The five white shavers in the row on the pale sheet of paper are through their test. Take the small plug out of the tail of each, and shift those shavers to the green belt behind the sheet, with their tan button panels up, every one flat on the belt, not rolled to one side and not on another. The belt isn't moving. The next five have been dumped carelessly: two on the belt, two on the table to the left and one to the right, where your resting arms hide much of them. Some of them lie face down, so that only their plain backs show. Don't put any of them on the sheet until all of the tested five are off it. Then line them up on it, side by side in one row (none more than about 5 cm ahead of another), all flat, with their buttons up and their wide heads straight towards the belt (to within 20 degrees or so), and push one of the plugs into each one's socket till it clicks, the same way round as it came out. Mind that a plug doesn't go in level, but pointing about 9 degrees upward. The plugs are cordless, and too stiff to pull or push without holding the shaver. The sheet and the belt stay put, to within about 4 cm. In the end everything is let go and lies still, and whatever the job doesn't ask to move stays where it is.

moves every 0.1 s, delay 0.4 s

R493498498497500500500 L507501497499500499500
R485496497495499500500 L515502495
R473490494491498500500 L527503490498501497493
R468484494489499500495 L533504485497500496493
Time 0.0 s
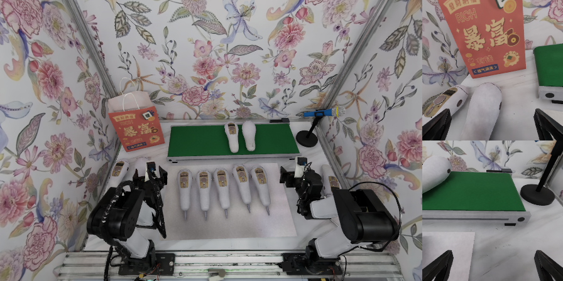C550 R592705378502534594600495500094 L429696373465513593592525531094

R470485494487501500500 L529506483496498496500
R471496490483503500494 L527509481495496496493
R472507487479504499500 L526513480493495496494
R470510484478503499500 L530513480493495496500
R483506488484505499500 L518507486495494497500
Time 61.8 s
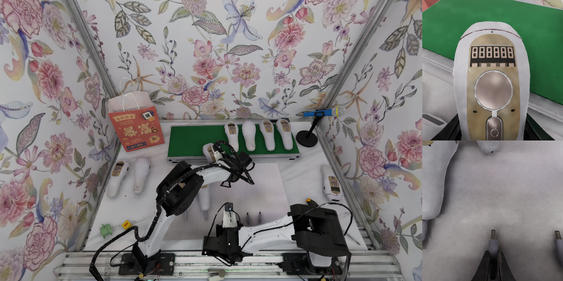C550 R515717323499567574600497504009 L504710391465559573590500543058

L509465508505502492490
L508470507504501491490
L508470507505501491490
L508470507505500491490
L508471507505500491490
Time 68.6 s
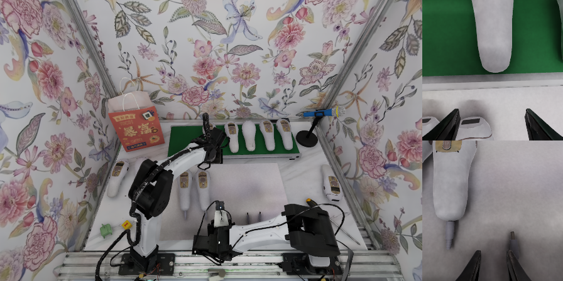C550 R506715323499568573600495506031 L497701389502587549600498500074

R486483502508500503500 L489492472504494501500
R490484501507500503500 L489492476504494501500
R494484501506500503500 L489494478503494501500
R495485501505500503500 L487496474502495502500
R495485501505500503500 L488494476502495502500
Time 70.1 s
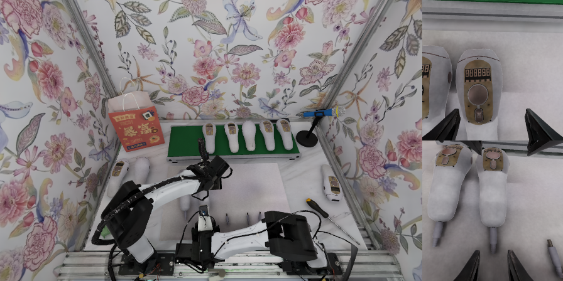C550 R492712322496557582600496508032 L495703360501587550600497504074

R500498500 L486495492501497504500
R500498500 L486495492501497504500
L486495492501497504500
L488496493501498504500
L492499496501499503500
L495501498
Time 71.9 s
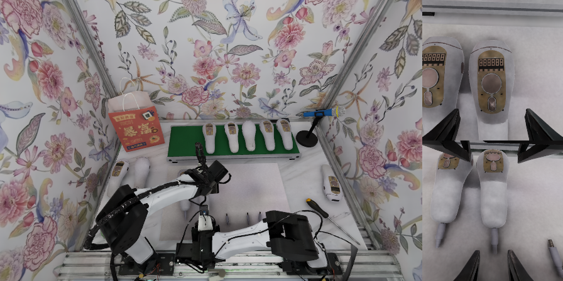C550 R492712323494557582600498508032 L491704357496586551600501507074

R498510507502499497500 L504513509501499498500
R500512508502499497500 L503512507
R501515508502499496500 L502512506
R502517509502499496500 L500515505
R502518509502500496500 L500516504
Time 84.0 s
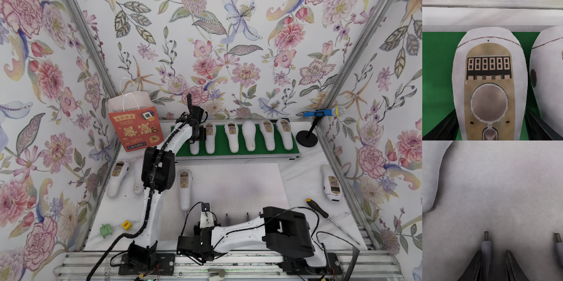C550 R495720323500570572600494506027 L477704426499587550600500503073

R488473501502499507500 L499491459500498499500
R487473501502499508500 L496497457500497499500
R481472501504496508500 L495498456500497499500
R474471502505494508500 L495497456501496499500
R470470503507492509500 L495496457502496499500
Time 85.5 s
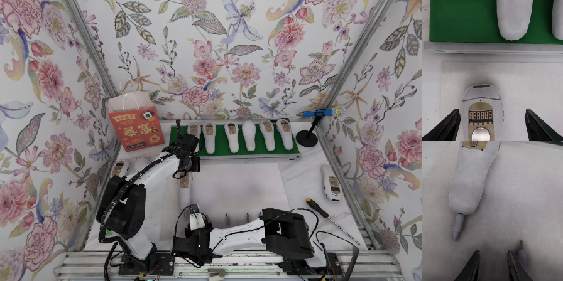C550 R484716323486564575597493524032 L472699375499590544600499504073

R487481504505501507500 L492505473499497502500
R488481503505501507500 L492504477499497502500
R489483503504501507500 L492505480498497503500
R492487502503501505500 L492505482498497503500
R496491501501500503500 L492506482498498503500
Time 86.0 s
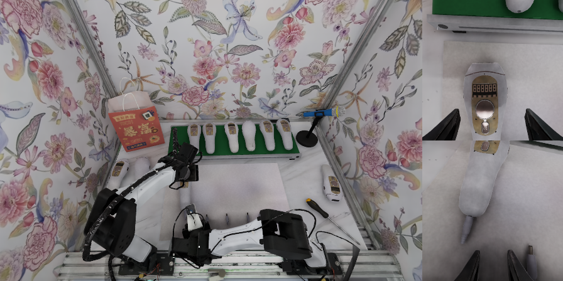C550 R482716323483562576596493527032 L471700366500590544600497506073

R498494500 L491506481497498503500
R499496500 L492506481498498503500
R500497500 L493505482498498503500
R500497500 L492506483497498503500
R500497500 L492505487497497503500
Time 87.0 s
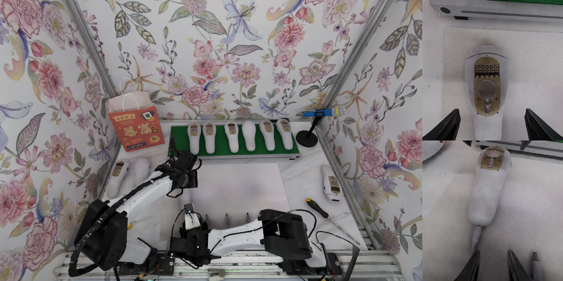C550 R479712324481558579596496526032 L470700360501589545600496507073

L495503494
L497501497
R500502499
R500502499
hold
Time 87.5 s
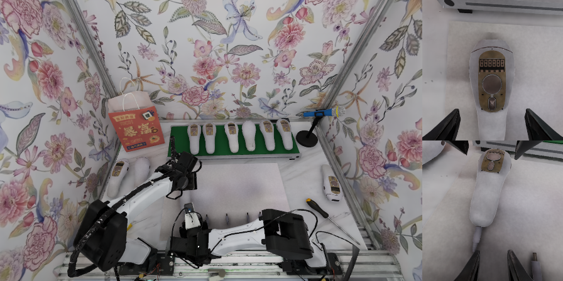C550 R478711324480558579596497526032 L469702357497590543600499508073

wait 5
R501503498501500500500 L502509504
R502505497 L503519507500501500500
R503508496502501500500 L504532508
R505511495503502500500 L504542510
R506512496503502500500 L504537510
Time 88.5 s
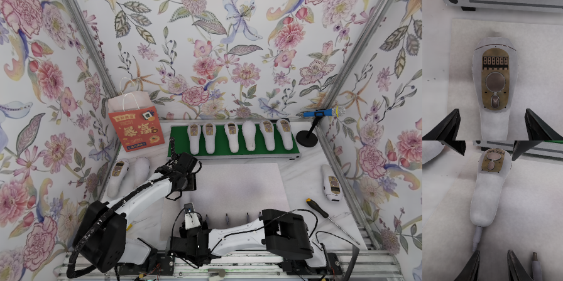C550 R478711324480558579596497526032 L468702357496590543600500509073

R507514498504503499500 L505527511502501498500
R508515500504503499500 L507518512504501497500
R507513501505503499500 L507511511504502498500
R508513502504503498500 L505508508
R507512502504503498500 L504504507
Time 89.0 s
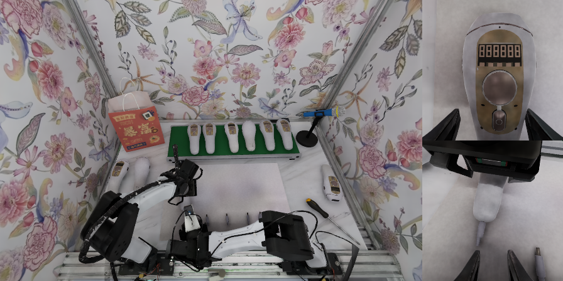C550 R478712322478558578596499527032 L468714356495592540600502509073

R507512503504503498500 L502504506
R507512503504503498500 L502504504
R507512503504502497500 L501505503499501500495
R506512502503502497500 L501504502499501500495
R505510501502501497500 L501502502
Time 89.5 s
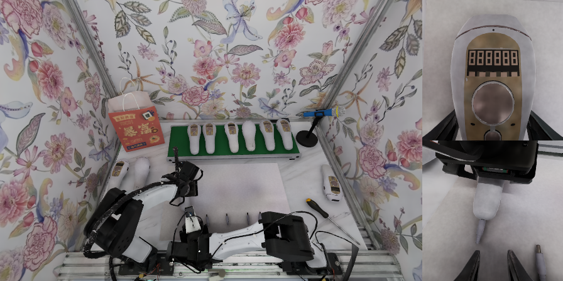C550 R478712321478557579596500527032 L469717358497590543600500509073

R502505501 L501500502
L501499502
hold
L501499501500500499465
L501499501500500499465
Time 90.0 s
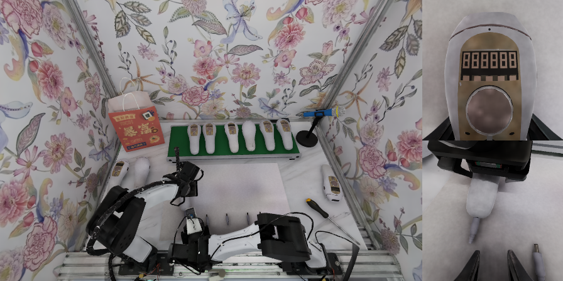C550 R480715322481555581597497525032 L469718359496590543600500508069

L502499501500500499475
L501499500500500499475
L501498501500500499475
L501498500
L503498501500497499490
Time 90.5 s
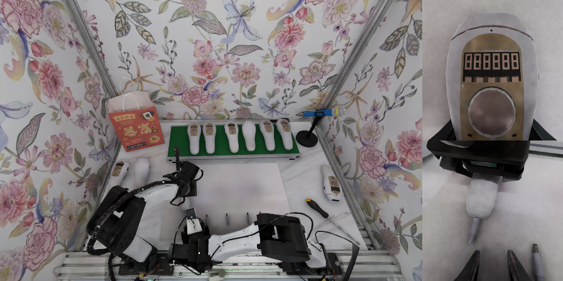C550 R480715322481555581597497525032 L469718359497590543600500508061

L504498501500494499490
L505498501500490500490
L505498501500487500490
L504498500500487501490
L503498499500487501490
R499499504 L500498498500490502490
R498499508 L499498497500493502490
R497500514 L497499497500495502490
R497501518 L496499497500497503490
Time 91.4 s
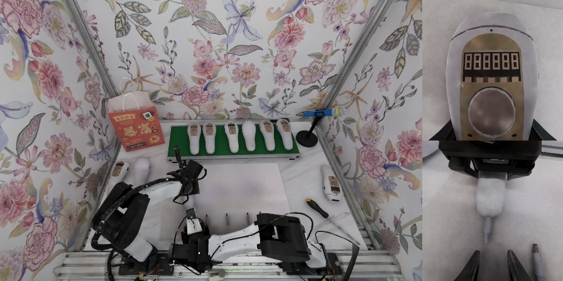C550 R480715322481555581597497525032 L471718360494591542598498518061

R497502519 L496499497500498503490
R497504514 L496499497500498503490
R496507508 L496499498500498503490
R496511505 L497499498500498503490
R497513505497498500500 L497499500
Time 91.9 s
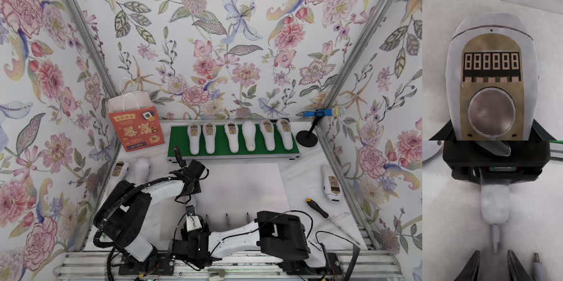C550 R479715325481554582597497524032 L472718360493591541597497524061

R497513506 L498498501
R498512505 L499498502
R499512503 L500498502
R500511501 L500498503
R500509500 L501498503
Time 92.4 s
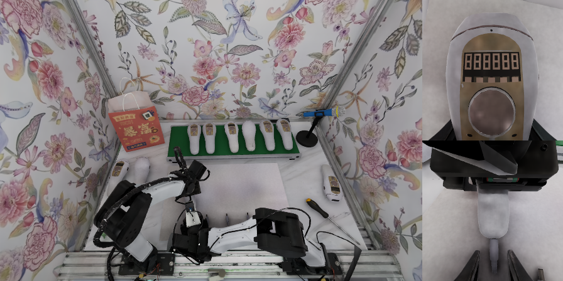C550 R479716329481553582597497524032 L471718359490591540597500525061

R500508500 L501498503
R500507500 L502499503
R500507500 L501499502
R500507500 L501499502
R501506500 L501499502
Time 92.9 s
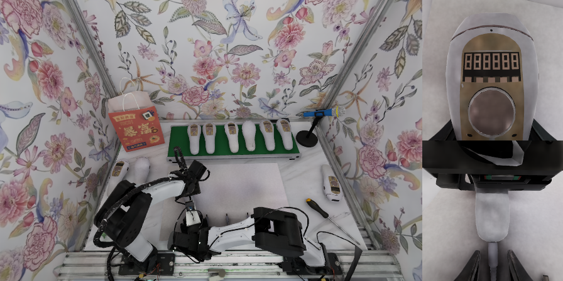C550 R478717330481553582597497525032 L471718359489591540597501526061

R501505500 L501499502
R500502500 L502499502
L502499502
L501499502
hold
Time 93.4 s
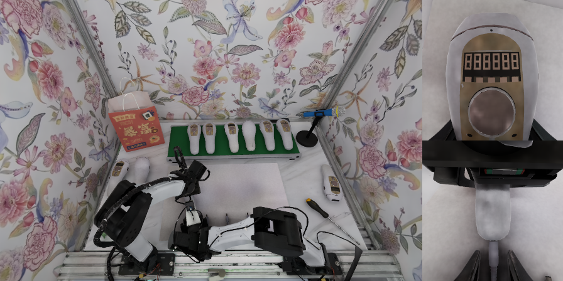C550 R478719330480555581597497525032 L471718359489591540597501526061

hold
hold
hold
hold
R500499500501500500468
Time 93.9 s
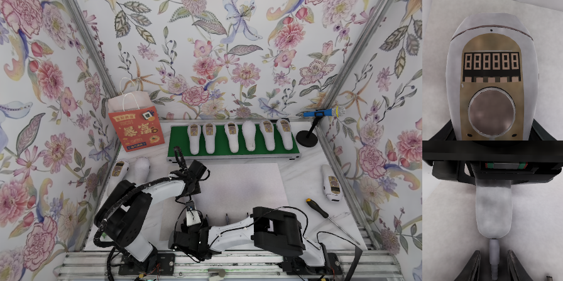C550 R478719330480556581597497526032 L471718359489591541597500526061

R500499500501500500468
R500499500501501500486
R500499500501501500492
R500499500501501500492
R500499500501500500492
hold
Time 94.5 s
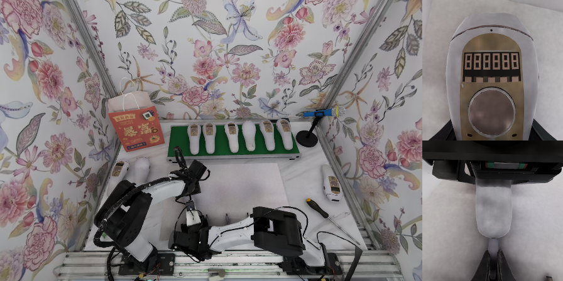C550 R478719330480556581597497526009 L471718359489590541597500525061

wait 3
R501500494 L500497506503500499490
R502500489499499499492 L500494512505499499490
R503500485 L500492518507499499490
R504501479 L500489524509498499490
R505501475498498498492 L500487529511497499490
R505501472497497497492 L499485533513497499490
R505500478497498498492 L500488527511497499490
R508500486497499498492 L498493519508498500490
R507500491497500498492 L494483516501500501490
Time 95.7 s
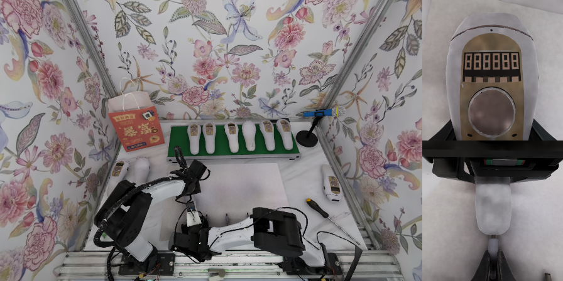C550 R479719328481555581597497525009 L471717361489590543597500526061

R508500494497500498492 L491473515497501501490
R507500494497499497492 L491469513495502501490
R507499496495500497492 L493475505492504501490
R507498498493500497492 L494485496489505502490
R507497498492500497492 L494490492488505502490
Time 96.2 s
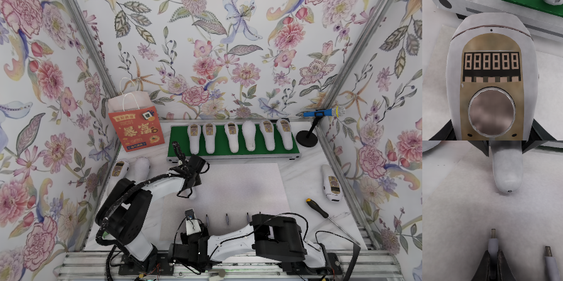C550 R478720322479555581596497527009 L471712370489585551596495529061

R505497498492500497492 L495492493489504501490
R505496498491500497492 L496496493490504500490
R504496499491500498492 L496498493490503500490
R504496499492500499492 L497499494491503500490
R504494501490501499492 L499501494493503500490
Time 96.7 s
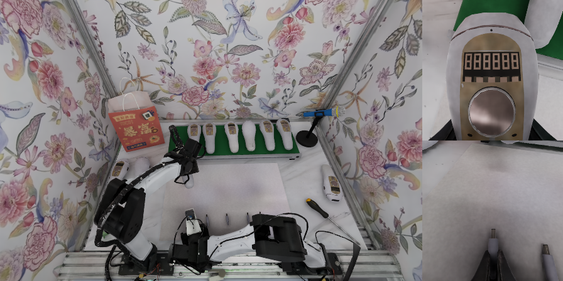C550 R479720322480555581596496526009 L469699376489586549596497528061

R505492503488502499491 L500504494495503499490
R505491504487502498491 L500505493495502499490
R505491503489502499491 L500505494496502499490
R504491499492501500491 L500505495496502499490
R503491497494500501491 L500505495496502499490
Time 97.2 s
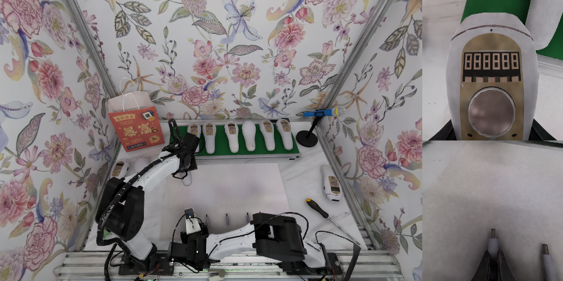C550 R479720322482559579596495526009 L468696376488589545596499527061

R502491496494500501491 L500504496497501499490
R502491496494500501491 L500503497
R502491496494500501491 L500502498
R501491497496500501491 L500502499
R499491499498500502491
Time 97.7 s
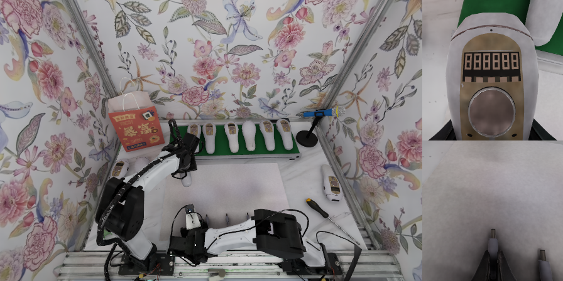C550 R480720324485564575597495524009 L468697375489590543597500525061

R498492501
R497494502
R498496502
R498498501
R498499501
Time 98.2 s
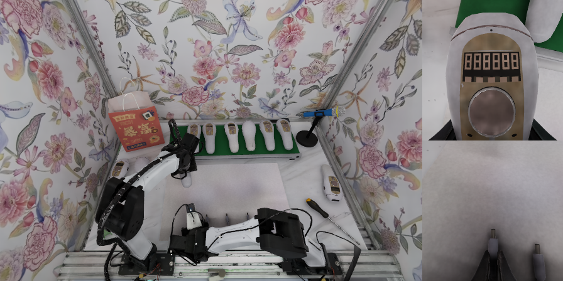C550 R481719323485568572597495524009 L468697375490590542597499525061

R498499501
R498499501
R498499501
hold
hold
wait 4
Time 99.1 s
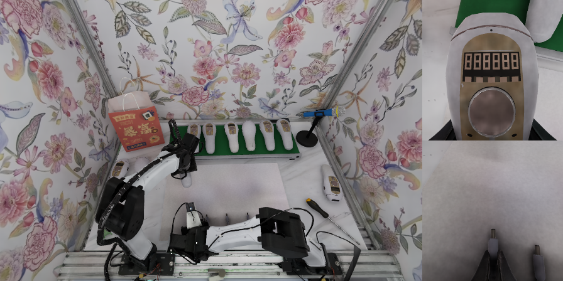C550 R480718323484568572597497524009 L468697375490590541597499525061

hold
R501502500 L498500508500501500490
R501503500499500499491 L496500516500502500490
R501505500 L493498530500504500490
R501507500 L495493543502507499490
R501508500498500499491 L498487546503508498490
R501509500497500498491 L498487547503510498490
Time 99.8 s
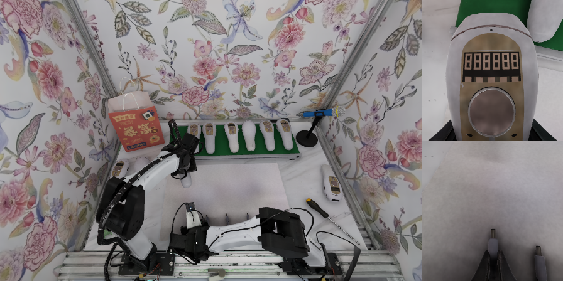C550 R480717323484568572597497524009 L467698375489591540597500525061

R502510500497500498491 L499488546503510498490
R502511499497500498491 L498490547502511498490
R503512498497499497491 L500491533501509498490
R502513497497499497491 L499491533501509498490
R502513497497499497491 L499490534500510498490
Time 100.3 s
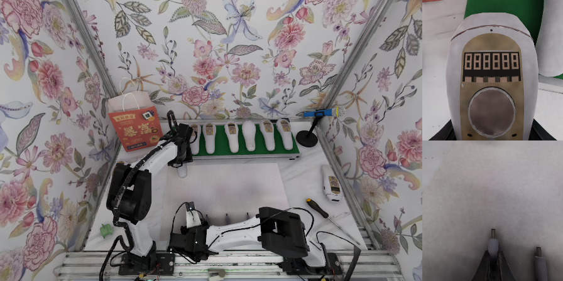C550 R480717324484568572597498524009 L463700389490591539598502521061

R502513497497499497491 L497490543501510498490
R502513497497499497491 L498491533501508498490
R502513497497499497491 L498494530500508498490
R502512497497499497491 L499495531499509498490
R502512497497499498491 L500495537500509498490
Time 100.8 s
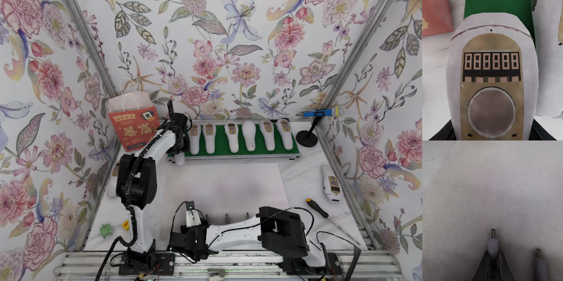C550 R480717324484567572597498523009 L460699405493591540599501514061

R503510498498500498514 L499504537501508498490
R503507499499500498505 L499513531500507498490
R502504500 L503517522500506498490
R502503500 L505516516500504498490
R502501500500500500514 L507507509501503498490
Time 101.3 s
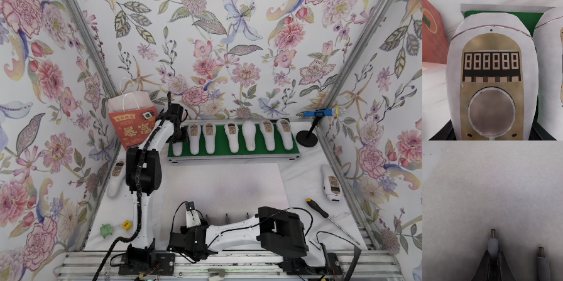C550 R480719324484569570597498524010 L457701420496591541600501507061

R502501500500500500514 L507503509503503497490
R502501500500500499508 L507502507502503497515
L507502507502503498515
L506501506502502498513
L506501504501502498500
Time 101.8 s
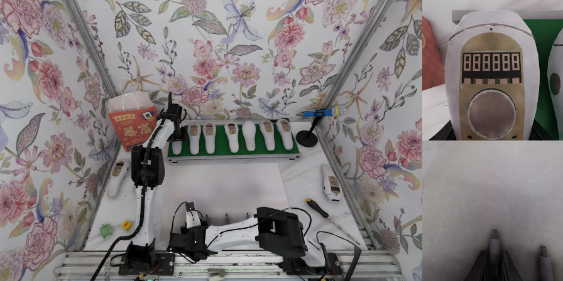C550 R480720323484570570597497524023 L455708426497592539600502504061

R501497500 L506502502500502498500
R501494500 L506502501500502498500
R501490500 L505495498
R501485500 L505488496
R501484500 L504482492
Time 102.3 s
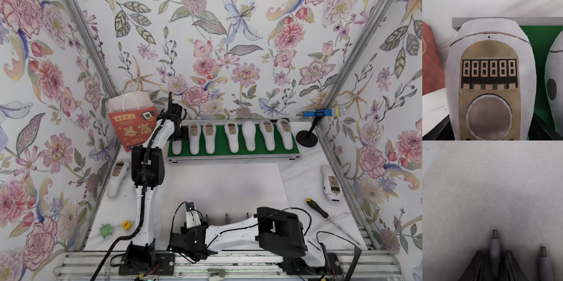C550 R480720323484570570597497524027 L455707427497591541600502504074

R500483500 L503478489
R499482500 L503475486
R498481500 L502472485
R497480500 L502470485
R496480500500500503500 L502469486
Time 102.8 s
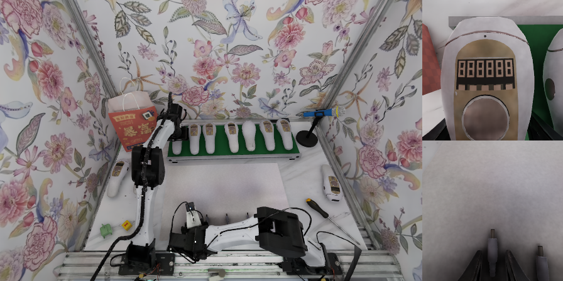C550 R481720323486570570597495524027 L456708427498591540600501503074

R496479500500500504500 L502472486
R495478500500500504500 L502474485
R495478500500500504500 L502476485
R495478500500500504500 L502478486
R494478501500500505500 L502480488
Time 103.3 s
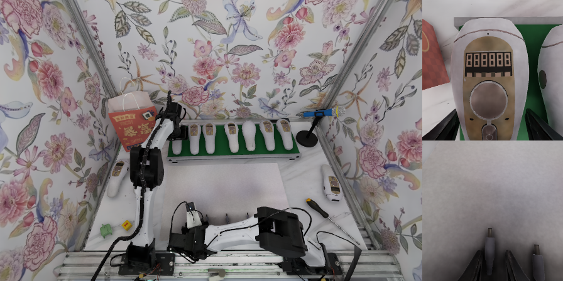C550 R481720323487571570597493524027 L456704426498591541600501503074

R494478501500500505500 L502482489
R494478501501500505500 L502482489
R494479501501500505500 L502482489
R495484501501500504500 L502482490
R498493500 L503482492
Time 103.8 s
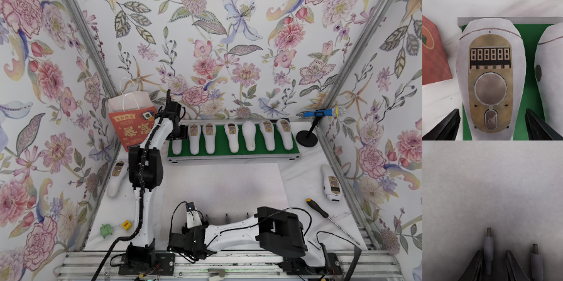C550 R482719323488571569597493524027 L456702424498591541600501503074

L503488496
R501503500 L502497497
R501503500 L501505498
R501503500 L499507499
R501503500 L499505500
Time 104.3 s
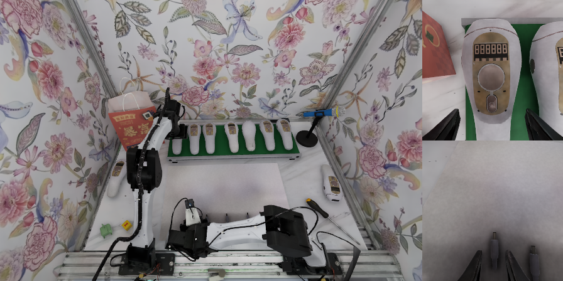C550 R480713323484570569597498524027 L456697422499591542600500502074

R501503500 L499504501
R501503500 L499504501
R501503500 L499504501
R501503500 L500503501
R501503500 L500504501
